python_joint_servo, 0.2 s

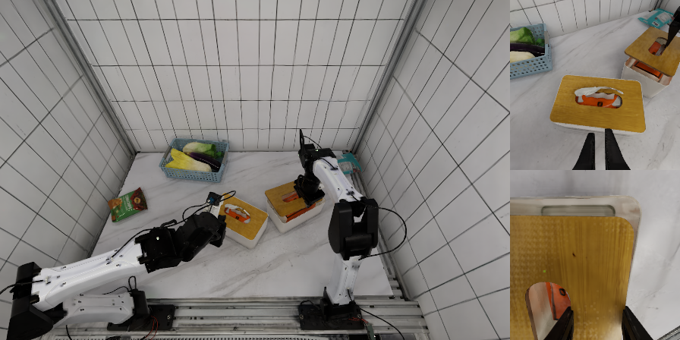R joints 7 110 98 -76 -1 70, 365 -253 126, 2 2 -100, -88 -47 -3, 44. L joints -62 68 56 -31 -32 -24, 233 47 228, 76 -33 -55, -41 -91 -1, 5. Camera -131 -63 885, 65 0 -76, 0 -100 0
right.servo_j([0.124, 1.919, 1.712, -1.333, -0.010, 1.215])
right.gripper.move(0.044)
left.servo_j([-1.090, 1.181, 0.983, -0.539, -0.551, -0.425])
left.gripper.move(0.005)

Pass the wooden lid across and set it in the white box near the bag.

right.servo_j([0.125, 1.932, 1.669, -1.289, -0.004, 1.212])
right.gripper.move(0.000)
left.gripper.move(0.004)
